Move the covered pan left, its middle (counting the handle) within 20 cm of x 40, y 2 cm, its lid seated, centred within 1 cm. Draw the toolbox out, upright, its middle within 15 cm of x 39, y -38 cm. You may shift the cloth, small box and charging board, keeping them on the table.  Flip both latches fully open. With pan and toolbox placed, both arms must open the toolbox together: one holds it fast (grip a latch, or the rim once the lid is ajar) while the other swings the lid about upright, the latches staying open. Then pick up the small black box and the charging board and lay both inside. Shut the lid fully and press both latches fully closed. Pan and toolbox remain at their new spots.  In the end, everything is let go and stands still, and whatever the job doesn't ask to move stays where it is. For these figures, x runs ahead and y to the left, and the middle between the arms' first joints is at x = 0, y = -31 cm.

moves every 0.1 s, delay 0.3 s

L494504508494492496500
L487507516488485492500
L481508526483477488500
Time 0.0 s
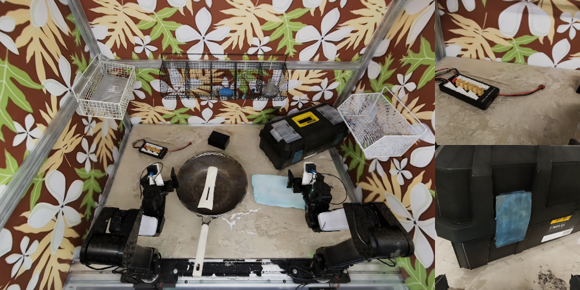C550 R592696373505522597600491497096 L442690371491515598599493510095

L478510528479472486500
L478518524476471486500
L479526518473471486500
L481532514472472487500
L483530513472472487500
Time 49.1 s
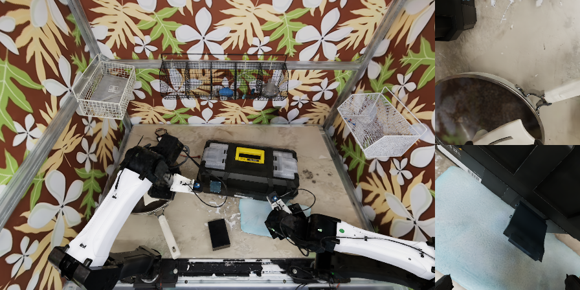C550 R558694324498574567591474532088 L463662335503598522484522404045

R507499518522529519500 L555530523504496498500
R508502521523531520500 L555529524505495497500
R508505525519524516500 L557529523506495497500
R507505527516516512500 L557529522505496497500
R507504529512510509500 L540518518505496497500
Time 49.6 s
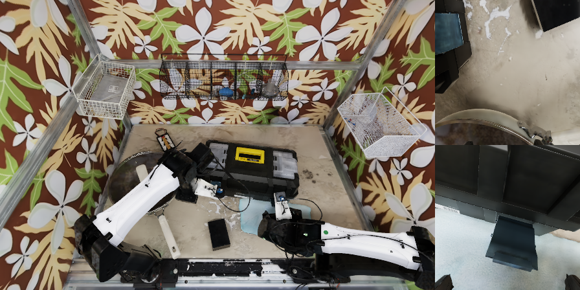C550 R559696328511562578599487497088 L483676337501599517479517404045

R505504529510505506500 L523506515505496496500
R502501522508502503500 L511493512506497495500
R499499513507500502500 L507490510506498496500
R497497507505500501500 L505491508505498497500
R499499504504501501500 L505491507505499497500
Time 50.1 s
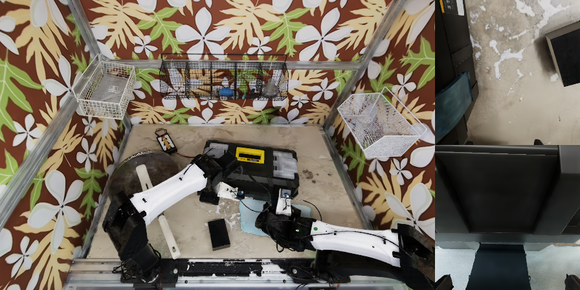C550 R562700336517556581598497482088 L497686340501599517480517403045

R502500502503501500500 L504491506504499497500
R502499502503501500500 L503492505503500498500
R503499502503501500500 L501494503
R503499502503502500500 L500497501
R503498501502502500500 L500499499
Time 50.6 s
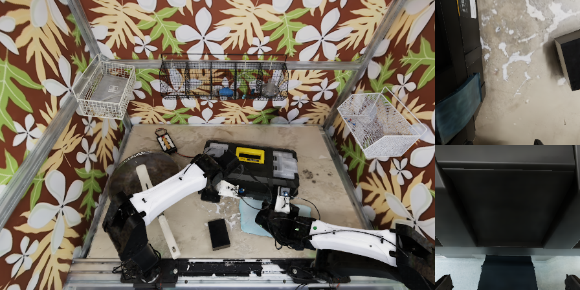C550 R560700338515554583599499483088 L498685342503598520482521404045

R503497501
R503498501
R502498501
hold
hold
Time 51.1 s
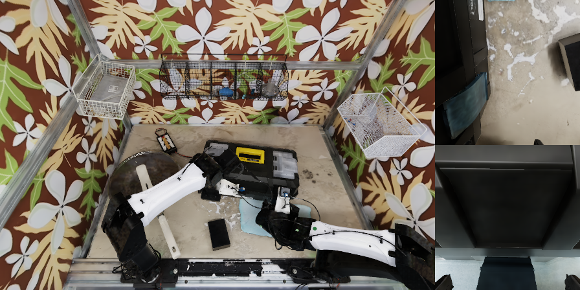C550 R561700338515553583599499483088 L498683343504598522482522404045

hold
R500500500500500500460 L501504510
R500500500500500500460 L503506520498500500500
R500500500500500500460 L505506527
R500500500500500500460 L506507530
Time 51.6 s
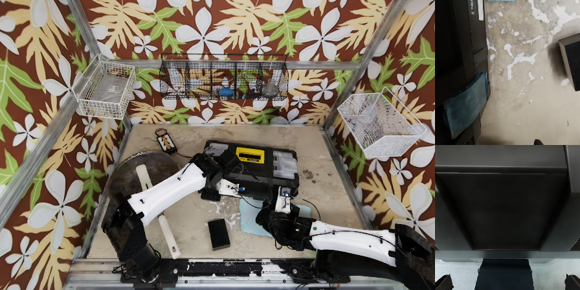C550 R561700339516553584598499482071 L498683343504598522482522404045

R502500499500500499460 L506508523
R502500499500500499460 L506507517498503500500
R502500499500500499460 L505507511
L505508511
L505513510
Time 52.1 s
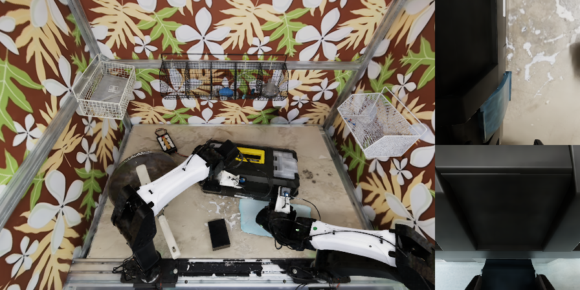C550 R561700339515553584598500482043 L499684351503598521483521404045

L504518510
L504524507
L504527505
L502523500
L501516495
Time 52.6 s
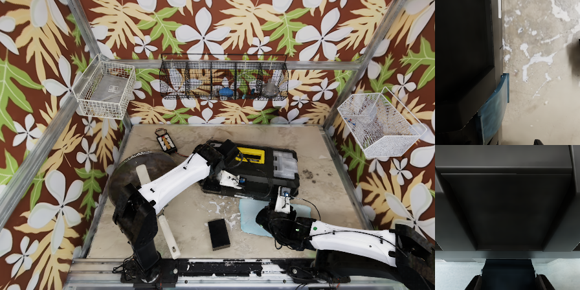C550 R561700339515553584598500482043 L499686350503598519482519404045

L500511487
L498506480
L497507473
L496510468
L495513467
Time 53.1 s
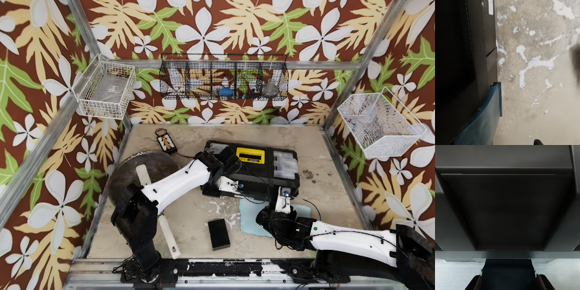C550 R561700338515553583598500482043 L498692349503598522482522404045

L494515467497499500500
L495516470496499501500
L495517474496499501500
L496517482496499501500
L496517487495499502500
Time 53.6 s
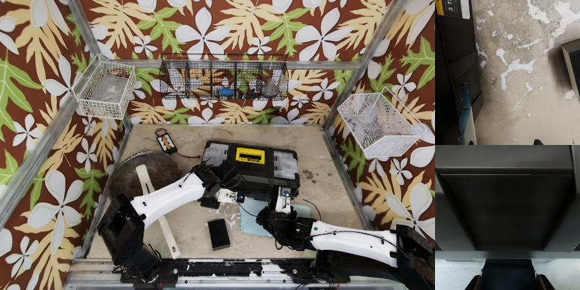C550 R561700338515553583598500483043 L497694339505597525482525405045

L496513492495499502500
L497512495495499502500
L497510498496500502500
L498508500496500502500
L500503506496500502500
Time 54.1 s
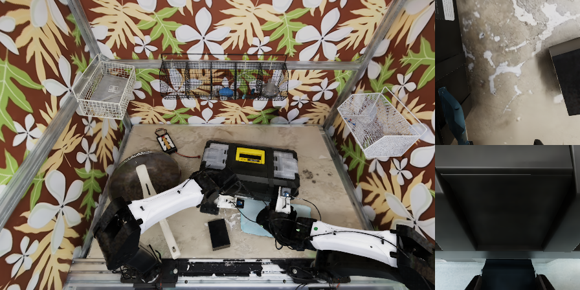C550 R561700338515553583598500483043 L497696337505597525482525405045

L501497512496500502500
L501484513496500502500
L500474509496501502500
L498474494496502502500
L494479481496502503500
L497495467503503503500
L504502461512503500500
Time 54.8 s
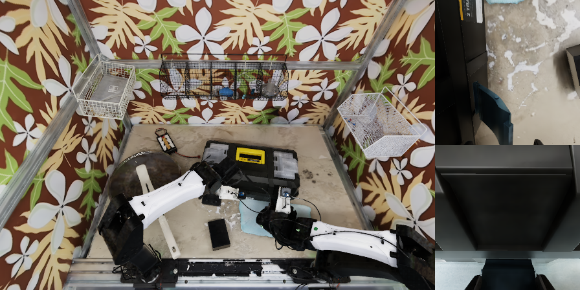C550 R561700338515553584598500483043 L499688343507596526484527405045

L511510468523503495500
L515515484531500492500
L517513506533497489500
L519507520532496487500
L521501529532496484500
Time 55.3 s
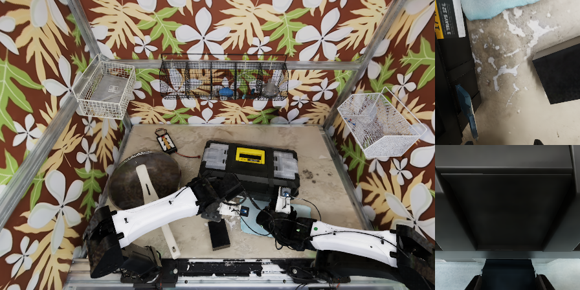C550 R561700338515553584598500483043 L501688328511592539474540412045

L521498532532497482500
L522496531532499483500
L524494530532500483500
L526491529532501484500
L526492527531502485500
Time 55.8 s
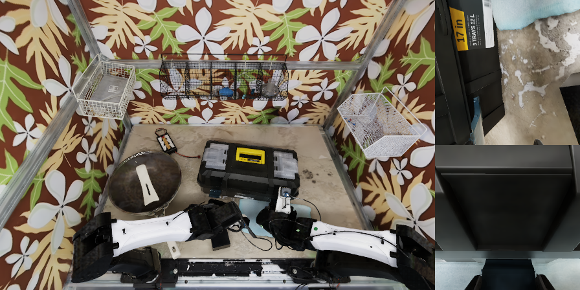C550 R561700338515553584598500483043 L504695333521571567482570431045

L532497526535503490500
L538500525539505492500
L531493519532503493500
L521484513524502491500
L512476508517500490500
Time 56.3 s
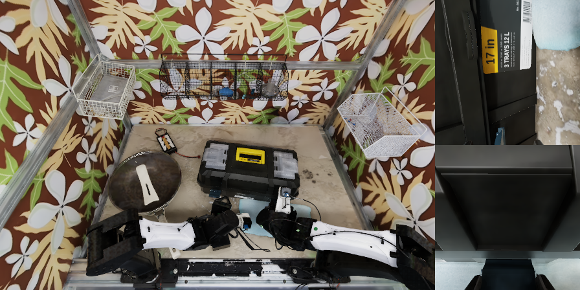C550 R561700338515553584598500482043 L512701341529544585484590459045

L506474504511499490500
L502484502507499493500
L500493500504499496500
L499497500502499498500
L498501499
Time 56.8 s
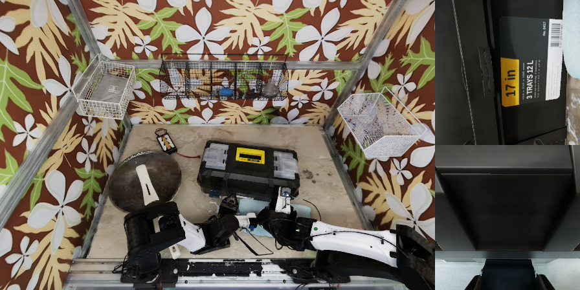C550 R561700338515553584598500482043 L518698344534526591489597477045

L498504499
L498504499
L499503499
hold
hold
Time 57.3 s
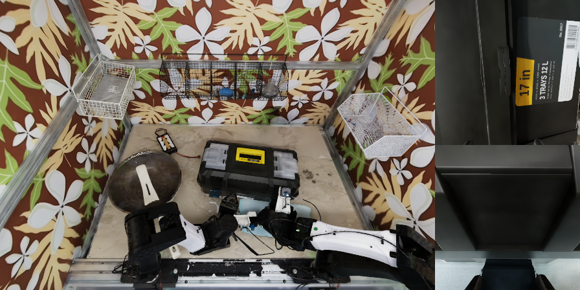C550 R561700338515553584598500482043 L518696344533522592491597479045

hold
L505500509498500501527
L509499517497500501527
L511497524497501501514
L511496528
L508493523498502502500
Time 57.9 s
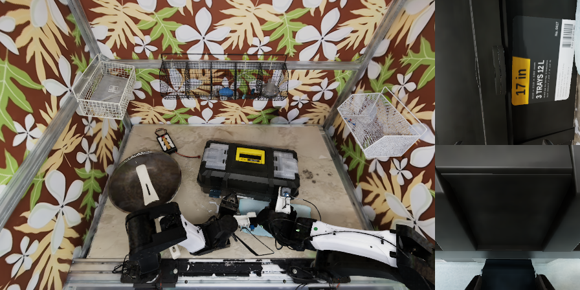C550 R561700338515553584598500482043 L518697344533523592491597479065

L508489518498502502500
L507480518498502502500
R498499499 L506470520
R496500499 L505462522
R495500499 L505455524501500497500
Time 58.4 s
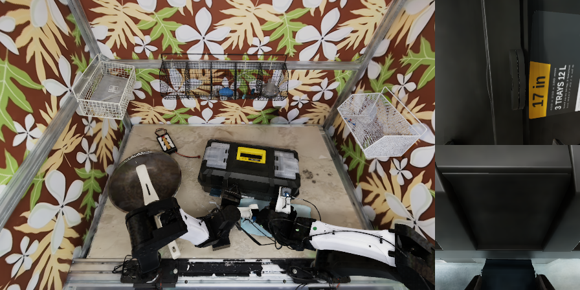C550 R562700339517552584598500481043 L520695351532525591490597477072

R494500498499497500490 L505451528503499495500
R494500498498496500490 L504450530505498494500
R493500498498496500490 L504453532508498493500
R492500498498496500490 L502458532510498494500
R492500498498496501490 L504446530515499493500
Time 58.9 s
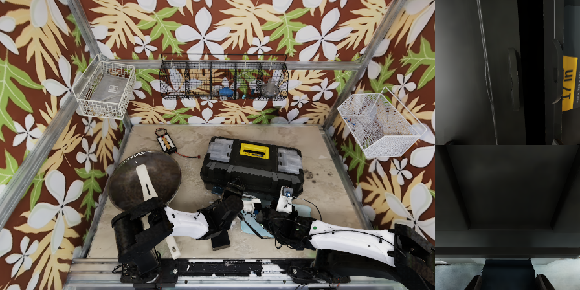C550 R563700339519551584598500478043 L522687354534528590486596476072

R492500498498496501490 L506432527519499492500
R492500498498496501490 L505429524521499491500
R492500498498496501490 L504431519522499491500
R492500498498496501490 L502435516521500489500
R492500498499496501490 L501437515520500488500
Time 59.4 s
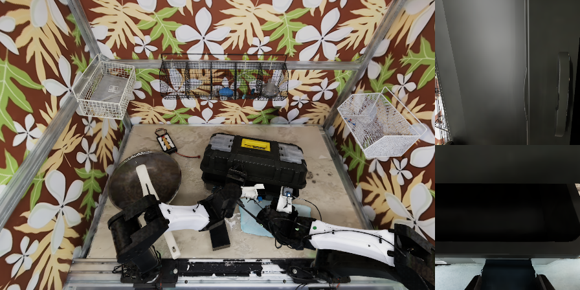C550 R563700339519551584597500478043 L524672362535514593492599488072

R492500498499496501490 L500446511516500489500
R493500498498496500490 L500455508512500490500
R494500499498496500490 L499463506509500491500
R494500499498496500490 L500466505508500491500
R494500500498497500490 L500467505507500491500
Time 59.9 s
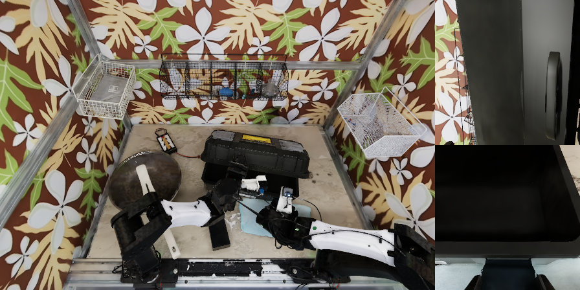C550 R563700339519551584598500478043 L525661366534498594495600504072

R494500500499497500490 L500468505507500491500
R494500500499497500490 L500471504506500492500
R495500500 L501478501505501494500
R496500501 L502485498503502496500
R497500501 L503491497502502497500
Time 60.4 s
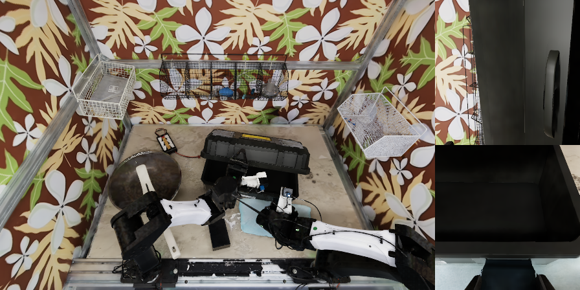C550 R563700339518551584598500479043 L524657368533494594497600507072

R498500501 L503494497501502498500
R498500501 L503494497
L503494497
L504492500503502498460
L504490504505502497460
L506485508507503495460
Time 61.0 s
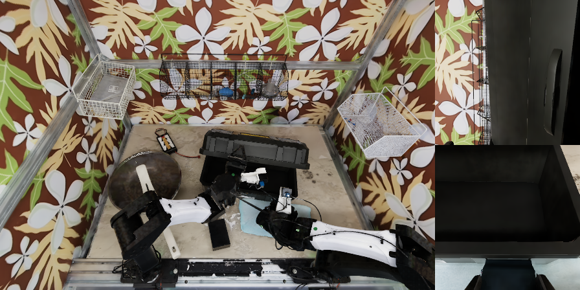C550 R562700338517552584598499480043 L523654369532491594500600509072

R503500503 L510481510509504494475
R504500503 L512478516511505493483
R504500503 L513477519512505495491
R504500503501503500490 L514480524510506496492
R504500503 L515484528506506497493
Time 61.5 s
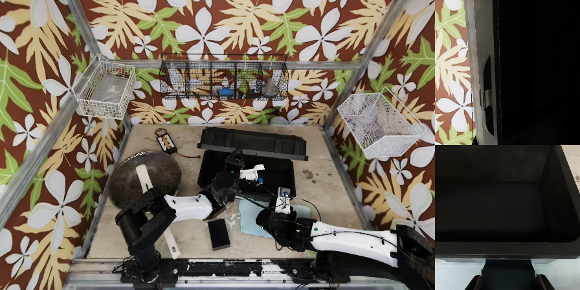C550 R560700338514553584599499484043 L523655374528488595501599512017

R504500503 L516487532502506498490
R504500503501503500490 L517490535498506499490
R504500503 L517493537490506501500
R504500503501503500490 L517496538484506503500
R504500503 L517501536479506505500
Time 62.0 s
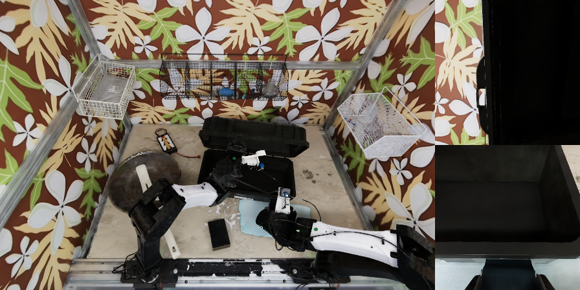C550 R560700338514553584599499484043 L525647388528480594503598520012

R504500503501503500490 L517504534477506506500
R504500503501503500490 L516506531477506507506
R504500503501503500490 L516508528478506507500
R504500503501503500490 L515509521482506507500
R504500503501503500490 L514508514485506507500
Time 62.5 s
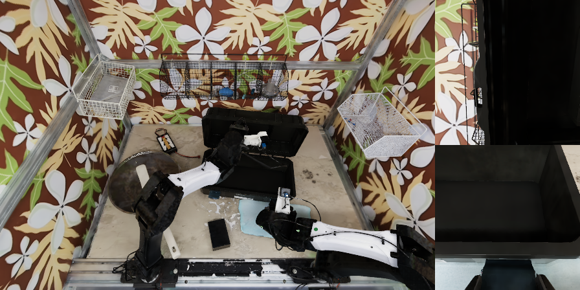C550 R560700338514553584599499484043 L527645405528502596499600499010

R504500503 L512507505490506505500
R504500503 L511506498494506505500
R504500502 L510505494496506504500
R504500502 L510504493497506504500
R504500502 L510504493497506504500
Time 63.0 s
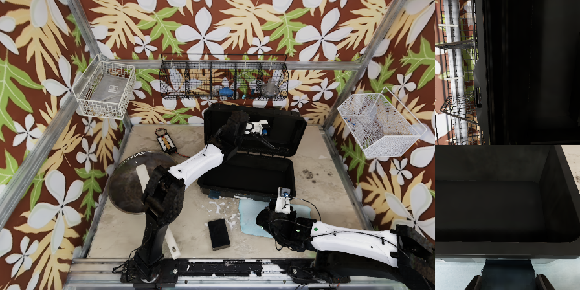C550 R560700338514553584599499484043 L529646413528518594496598483010

R504500502 L510504493498506504500
R504500503 L510504494498505504500
R504500502 L509504494498505504500
R504500502 L509504494499505504500
R504500502 L509504494499505503500
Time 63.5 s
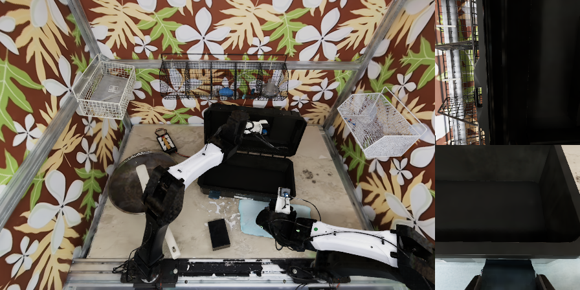C550 R560700338514553584599499484043 L529646413529519594496598482011

R504500502 L509504494499504503500
R504500502 L509504494499504503500
R504500502501503500540 L508504494499504503540
R504500502501503500540 L508504493500504503540
R504499500501503501540 L501508494499501502540
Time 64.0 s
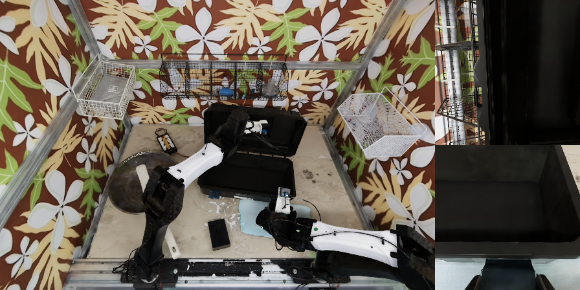C550 R560700338514553584599499484043 L529646413529520594496598481011

R505498497502506505516 L482516503496494503540
R503491487502506507512 L469518497495490503538
R501484478502507508505 L464518485495489503518
R499481470502508508500 L455523479493486500500
R502482467501510508500 L450524480493483496500
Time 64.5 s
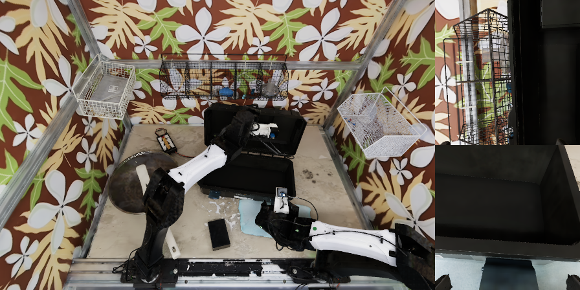C550 R560700337514553583599492489093 L538641406542516589493599486084

R494493460496509506500 L438541487489476488500
R487501455492507504500 L426559495485469482500
R473507457488506504500 L417569501482464477500
R465511460485505505500 L411569505481461474500
R461512471484505505500 L407558510482458472500
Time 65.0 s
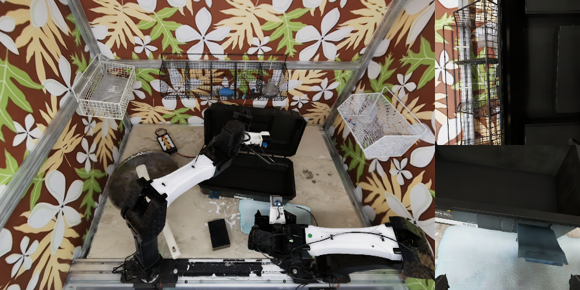C550 R548693322506558581600492498095 L526646394537520591500598479095

R458513478484504505500 L407548512483457470500
R454514485483503504500 L413541513483459472500
R448516489483501503500 L416543511481461474500
R447517491482499503500 L418544511479462476500
R450517494482499503500 L420541511479462476500
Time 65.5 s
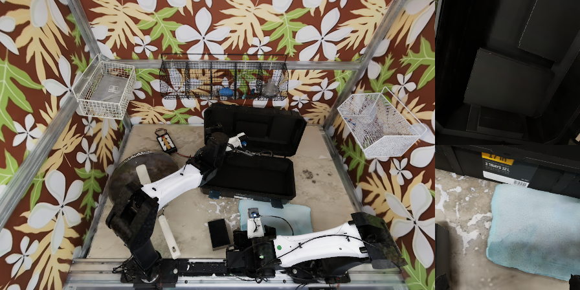C550 R527696310502572569600492505095 L502659397514530594541585467095

R457522495476496502500 L423536514479462476500
R461527495471493502500 L425539515479462476500
R477524496477496501500 L427552515476464477500
R489517495485499502500 L428564514474466479500
R498510494492503502500 L429573515474467479500
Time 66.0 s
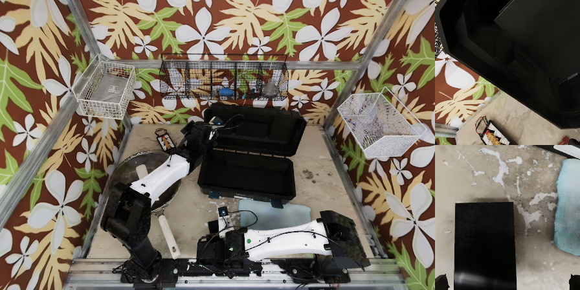C550 R508701308496585552598494517095 L481661403497542591573563473095

R501506496495506502500 L429575516474467479500
R503505498497508502500 L431579518475468480500
R503504500498509502500 L432583519476468480500
R503504501498509502500 L434588519477469481500
R503503501499509502500 L435591518477470482500
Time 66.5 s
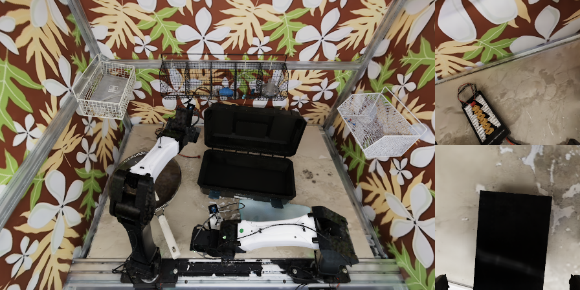C550 R503705307493592538596496527095 L461672416488562578594532489095

R503503500499507502500 L436592517477471482500
R503503501500505501500 L435591516477471482500
R503502500500503500500 L449573502480477488500
R503502500 L463557487483482494500
R503502501 L477542475484487499500
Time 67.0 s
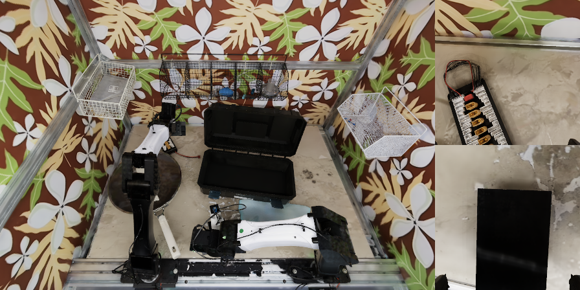C550 R503705307493593537598499521095 L441695434490577563599502513095

R503502501 L482533478487490501500
R502501501 L481532480488490503500
L479531481489490503500
L481529483490491504500
L484527485491493504500
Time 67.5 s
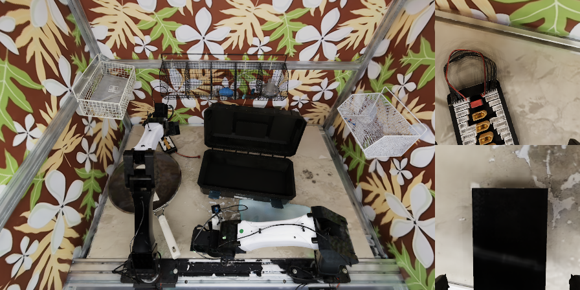C550 R503706306494593537598498519095 L437702435492582556598495521095

L486524488492495504500
L489516492495497503500
L492505497
L496498500
L499495502
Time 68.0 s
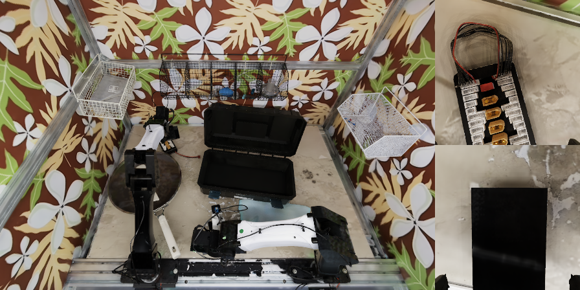C550 R503706307494593537598498519095 L433710431486587548596500527095

L501495503
L502494503
L502493503
L502494503
L502494503
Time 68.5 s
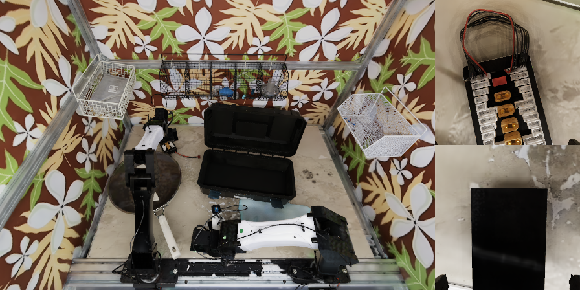C550 R503706307494593537598498520095 L432711430484587546596502529095

L502494503
L502494502
L502495502
L502495501
L502495501
L502495501
L502496501
R499511504 L500503505
R497523509500501501500 L500511510501500499500
R497531511 L499518514
R496535512 L498525518
R494527509 L497533515
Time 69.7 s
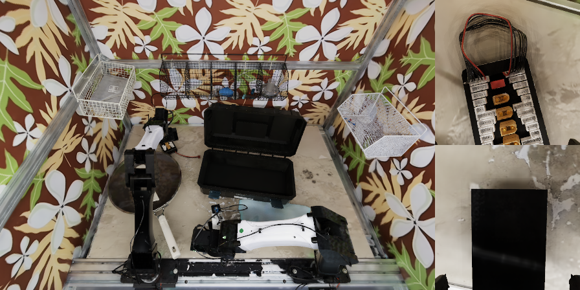C550 R503707307494593537598498519095 L432710431485587548596501529095

R491521507 L496538510497499499500
R492512504500499503500 L496532505496499499500
R494508501 L496522504
R497505499 L496516503
R498504499 L495515501
